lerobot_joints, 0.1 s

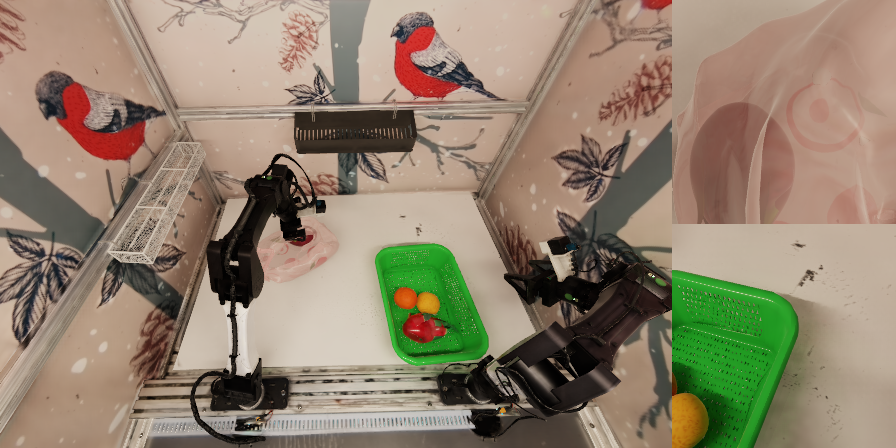R joints -62 71 70 -86 -58 -81, 215 -398 269, 74 40 -54, 42 -90 -10, 92. L joints -10 124 120 -72 16 72, 459 181 166, 18 -29 -94, -98 -15 -14, 90. Camera -110 65 880, 63 0 -78, -2 -100 -2
{"right_j1.pos": -61.6, "right_j2.pos": 71.5, "right_j3.pos": 69.5, "right_j4.pos": -85.9, "right_j5.pos": -57.7, "right_j6.pos": -81.5, "right_grip.pos": 98, "left_j1.pos": -9.5, "left_j2.pos": 123.6, "left_j3.pos": 119.5, "left_j4.pos": -71.6, "left_j5.pos": 15.6, "left_j6.pos": 71.6, "left_grip.pos": 95}

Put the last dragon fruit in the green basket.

{"right_j1.pos": -61.6, "right_j2.pos": 71.5, "right_j3.pos": 69.5, "right_j4.pos": -85.9, "right_j5.pos": -57.7, "right_j6.pos": -81.5, "right_grip.pos": 99, "left_j1.pos": -6.2, "left_j2.pos": 128.7, "left_j3.pos": 125.9, "left_j4.pos": -75.2, "left_j5.pos": 16.3, "left_j6.pos": 76.0, "left_grip.pos": 96}
